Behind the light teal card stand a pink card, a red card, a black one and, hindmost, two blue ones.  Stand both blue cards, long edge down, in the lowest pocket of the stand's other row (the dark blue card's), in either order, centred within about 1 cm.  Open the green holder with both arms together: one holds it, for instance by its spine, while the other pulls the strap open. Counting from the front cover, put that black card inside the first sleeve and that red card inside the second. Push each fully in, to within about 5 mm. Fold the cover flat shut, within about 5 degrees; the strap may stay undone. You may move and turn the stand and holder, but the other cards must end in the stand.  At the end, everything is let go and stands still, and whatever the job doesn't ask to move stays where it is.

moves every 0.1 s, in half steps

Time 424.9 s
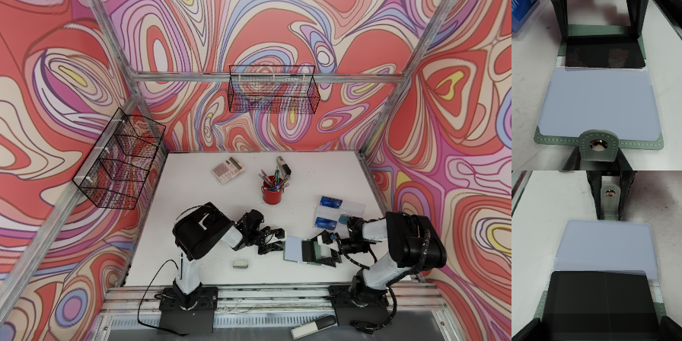C551 R562719321414551503505502600084 L531720327585551491491498400021

R495492506505500504500
R495492506505500504500
R496492505
R497492502
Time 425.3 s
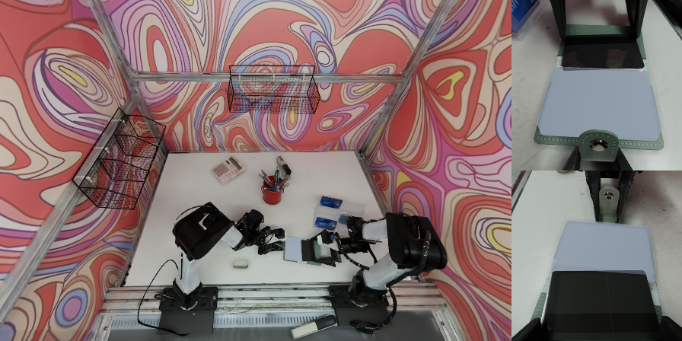C551 R562718322414550504505500600084 L531720327585551491491498400021

R498494501
hold
hold
hold
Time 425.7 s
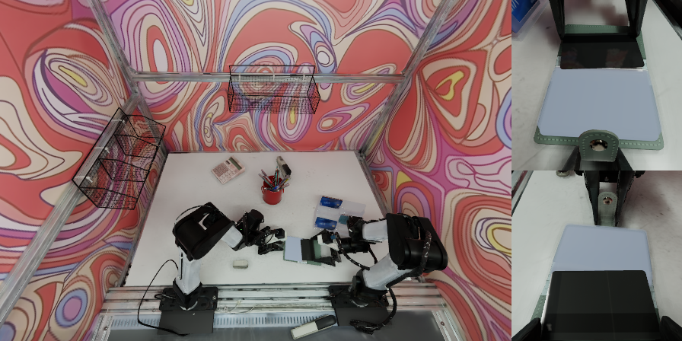C551 R562718322413549505505499600084 L531720327585551491491498400021

hold
R500502500
hold
hold
R499504498
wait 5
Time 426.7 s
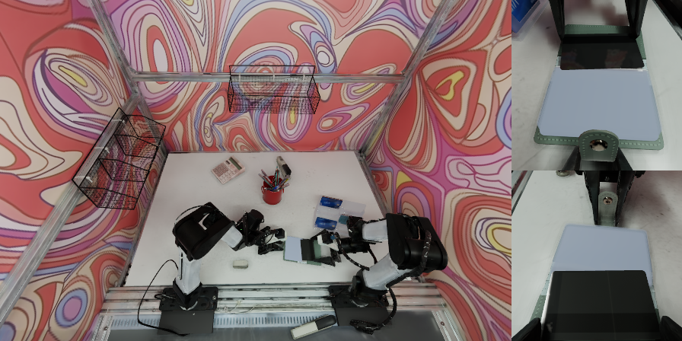C551 R562718322413549505505499600084 L531720327585551491491498400021

R499502498
R498500501
R498500501
R498500501
